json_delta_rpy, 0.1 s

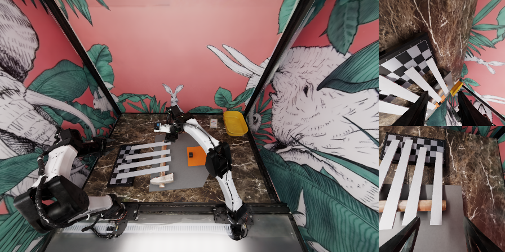R 384 90 168, 4 61 -79, 99 10 13, 70. L 306 394 176, 61 -36 -71, 73 -9 68, 49. Camera -43 -67 796, 64 1 -77, 3 -100 1

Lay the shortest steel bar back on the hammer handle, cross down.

{"right": {"position": {"x": 0.3, "y": -2.4, "z": 1.4}, "grip": 0.76}, "left": {"grip": 0.55}}
